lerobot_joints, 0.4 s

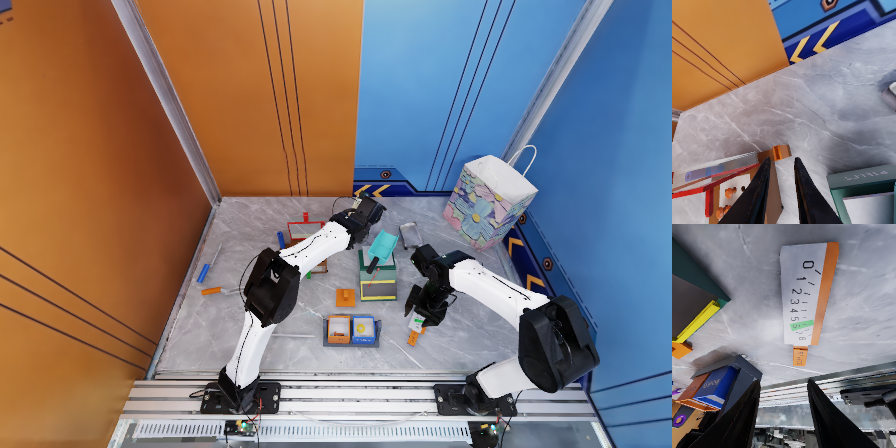R joints 24 87 56 -63 -15 53, 195 -173 80, -16 20 -97, -51 -86 -10, 48. L joints -40 125 109 -36 -32 -9, 483 17 161, 74 8 -67, -19 -93 -32, 24. Camera -124 54 879, 64 1 -76, 1 -100 0
{"right_j1.pos": 24.0, "right_j2.pos": 87.0, "right_j3.pos": 55.8, "right_j4.pos": -62.9, "right_j5.pos": -14.8, "right_j6.pos": 53.0, "right_grip.pos": 52, "left_j1.pos": -40.2, "left_j2.pos": 125.4, "left_j3.pos": 109.2, "left_j4.pos": -36.3, "left_j5.pos": -31.8, "left_j6.pos": -9.4, "left_grip.pos": 26}

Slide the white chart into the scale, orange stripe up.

{"right_j1.pos": 24.5, "right_j2.pos": 88.3, "right_j3.pos": 54.3, "right_j4.pos": -65.8, "right_j5.pos": -14.3, "right_j6.pos": 52.2, "right_grip.pos": 52, "left_j1.pos": -40.1, "left_j2.pos": 125.2, "left_j3.pos": 107.3, "left_j4.pos": -34.9, "left_j5.pos": -31.8, "left_j6.pos": -10.1, "left_grip.pos": 27}
